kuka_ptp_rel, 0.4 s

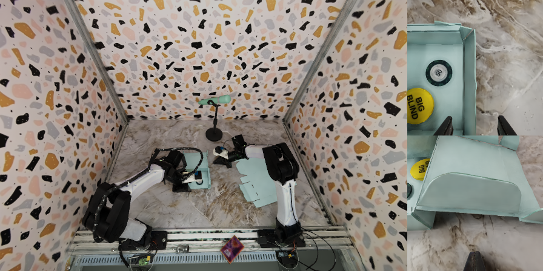R joints 18 128 77 -15 -54 -58, 388 -35 16, -2 84 -54, 100 0 -4, 0. L joints -26 84 49 -41 27 58, 217 113 74, 1 -51 -86, -100 -4 2, 41. Camera -129 63 868, 65 -3 -76, -2 -100 2

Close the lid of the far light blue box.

R: PTP_REL {A1 -0.01, A2 -0.06, A3 0.20, A4 -0.64, A5 0.08, A6 -0.16}
L: GRIP(40.5)
